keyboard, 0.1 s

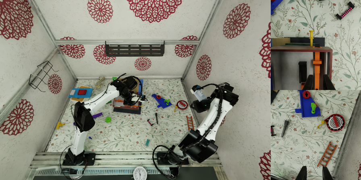R 363 607 378, -17 87 47, 94 0 34, 21. L -20 711 465, 33 94 11, -12 15 -98, 15. Camera 879, 0 77 64, 100 0 0

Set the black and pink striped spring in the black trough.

L> x1
